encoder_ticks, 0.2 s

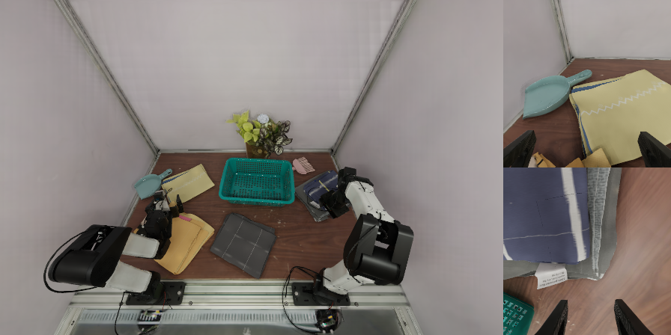R joints -19 94 69 -59 -5 45, 297 -387 83, 12 6 -99, -88 -45 -13, 44. L joints -5 90 9 70 -23 2, 347 343 97, 93 31 -18, 29 -95 -12, 96. Camera -54 -64 798, 65 1 -76, 0 -100 -1
1835,3117,2828,1372,1989,2560,44,1987,3072,2147,2845,1791,2071,96

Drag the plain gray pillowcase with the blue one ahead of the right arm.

1837,3112,2826,1362,1986,2561,45,1987,3072,2147,2845,1791,2071,96
